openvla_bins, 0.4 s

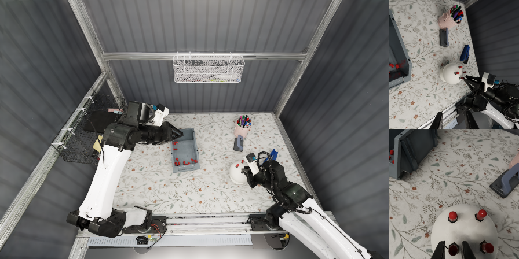R 248 198 780, -41 -14 90, 84 -45 32, 17. L -66 22 633, 72 8 69, 68 -29 -68, 26. Camera 887, -1 -64 -77

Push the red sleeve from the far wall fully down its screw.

127 129 128 128 127 128 43 128 128 128 128 128 128 66
